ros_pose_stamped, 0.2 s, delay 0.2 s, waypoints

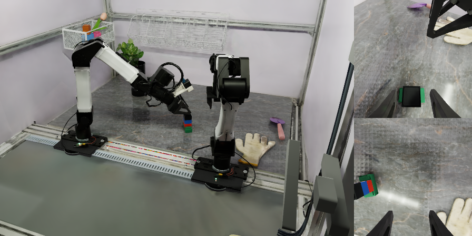R 258 -221 131, 33 11 -94, 31 -95 0, 52. L 228 -91 108, 39 -69 -61, -87 -50 0, 50. Camera -901 -447 735, 82 29 -49, 33 -94 0
right_pose: {position: {x: 0.2583, y: -0.2206, z: 0.1308}, orientation: {x: -0.972, y: -0.155, z: -0.172, w: 0.029}}
right_gripper: {position: 0.0523}
left_pose: {position: {x: 0.2284, y: -0.0910, z: 0.1082}, orientation: {x: 0.775, y: -0.450, z: 0.384, w: 0.223}}
left_gripper: {position: 0.0501}

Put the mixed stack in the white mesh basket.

right_pose: {position: {x: 0.2575, y: -0.2201, z: 0.1304}, orientation: {x: -0.972, y: -0.158, z: -0.170, w: 0.028}}
right_gripper: {position: 0.0528}
left_pose: {position: {x: 0.2335, y: -0.0934, z: 0.0782}, orientation: {x: 0.779, y: -0.446, z: 0.382, w: 0.221}}
left_gripper: {position: 0.0505}
